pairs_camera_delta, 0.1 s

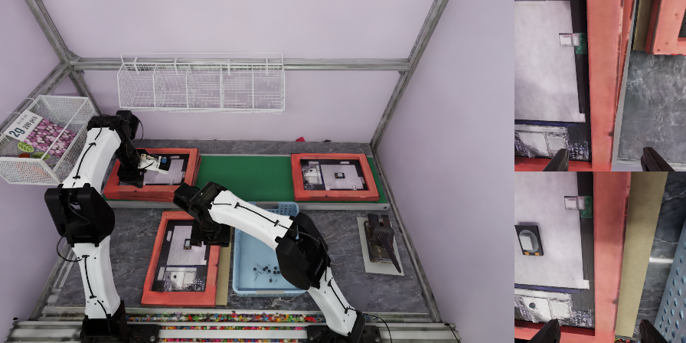R -138 216 813, -11 63 77, 99 6 9, 56. L -386 20 903, -1 57 82, 1 82 -57, 57. Camera 873, 1 -63 -78

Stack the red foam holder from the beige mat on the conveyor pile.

R: position x=+7 y=-2 z=+5 rotation rx=+0.3 ry=+1.6 rz=-0.5 grip=+1 | L: position x=+0 y=+0 z=+0 grip=+1
